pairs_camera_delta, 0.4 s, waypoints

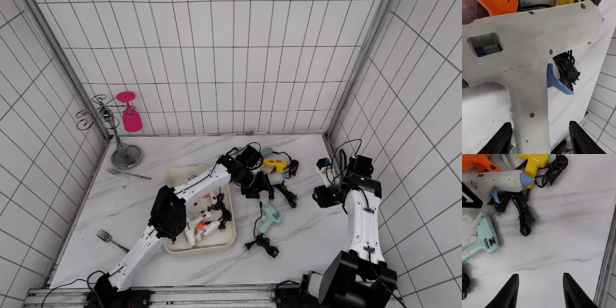R 312 141 822, -13 21 97, 96 -21 18, 47. L 133 154 948, 63 53 57, 78 -44 -45, 62. Camera 891, -1 -65 -76

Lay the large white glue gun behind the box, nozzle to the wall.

R: position x=+0 y=+0 z=+0 grip=+1 | L: position x=+2 y=+10 z=+11 rotation rx=-0.5 ry=-0.7 rz=+0.4 grip=+1
